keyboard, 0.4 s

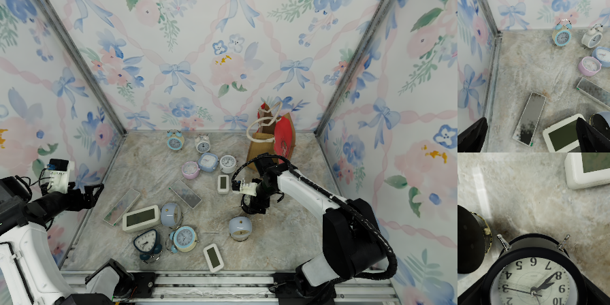R 98 710 320, -31 95 4, 18 2 98, 84. L -458 536 290, 6 59 80, 100 0 -7, 92. Camera 796, 0 78 63, 100 0 0

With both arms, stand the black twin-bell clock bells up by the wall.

R> a50 r36 w8 q7 x23
